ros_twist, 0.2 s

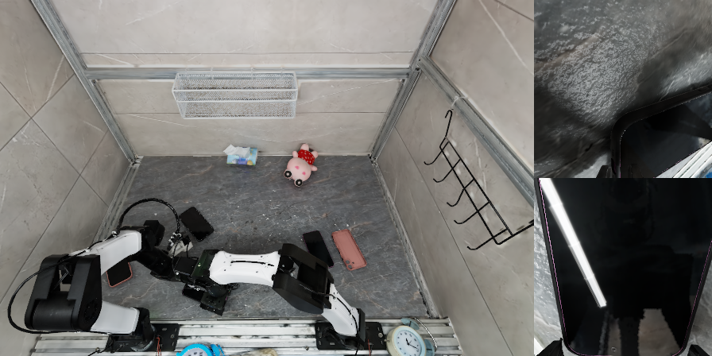R 108 80 28, -1 -2 -100, 95 -33 0, 72. L 164 217 28, -18 -51 -84, -26 -80 54, 13. Camera -117 -57 888, 64 -1 -77, -1 -100 0

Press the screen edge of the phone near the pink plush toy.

right_twist: {linear: {x: -0.003, y: -0.008, z: -0.019}, angular: {x: -0.06, y: 0.03, z: 0.00}}
right_gripper: {position: 0.072}
left_twist: {linear: {x: 0.000, y: 0.000, z: 0.000}, angular: {x: 0.00, y: 0.00, z: 0.00}}
left_gripper: {position: 0.012}
